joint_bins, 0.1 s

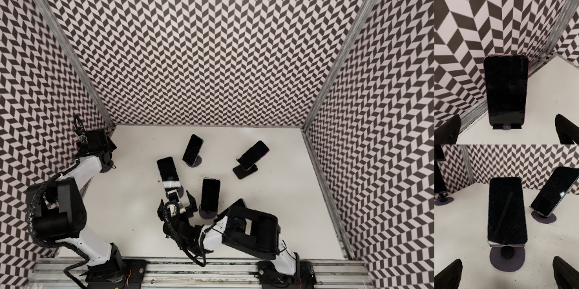R joints 76 118 54 46 54 16, 242 116 104, 92 35 -20, 35 -94 0, 98. L joints 12 97 64 -4 -31 -22, 434 491 168, 54 65 -53, 77 -64 -1, 98. Camera -96 -47 869, 63 0 -78, 1 -100 1

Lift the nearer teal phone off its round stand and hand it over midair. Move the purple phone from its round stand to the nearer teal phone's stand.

128 129 128 130 127 128 255 128 128 128 128 128 128 254
